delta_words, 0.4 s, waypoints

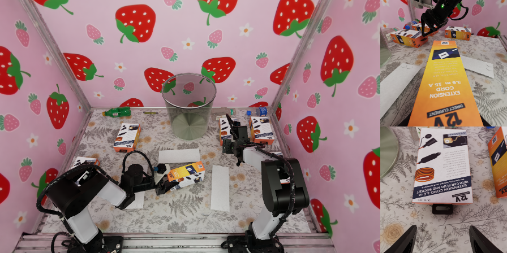R 215 810 544, 2 77 64, 100 0 -3, 71. L -69 801 364, 91 26 32, 33 -2 -94, 49. Camera 885, 0 77 63, 100 0 0

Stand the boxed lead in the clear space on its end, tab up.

R right 0 open 1 L left 11 up 13 near 10 tipnear 9 ccw 2 tipleft 16 close 12
